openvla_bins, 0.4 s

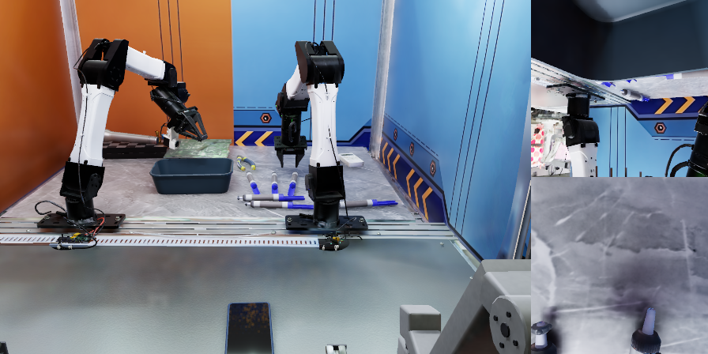R 79 -45 1419, 0 78 63, 100 -1 1, 41. L -196 -124 1304, 70 71 -9, 42 -30 86, 24. Camera 491, 0 -94 -34

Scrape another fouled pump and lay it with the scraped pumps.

113 137 109 128 128 129 115 128 128 128 128 128 128 0
